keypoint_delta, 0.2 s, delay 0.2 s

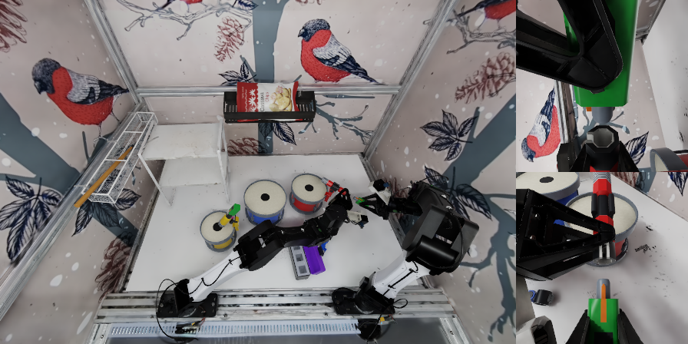R 420 717 452, -71 54 45, 54 -1 84, 24. L 351 707 492, 51 -1 86, -17 98 11, 22. Camera 879, 0 76 65, 100 0 0

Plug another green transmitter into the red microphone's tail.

R497499506510497518484498478 L500500500504479498496521502
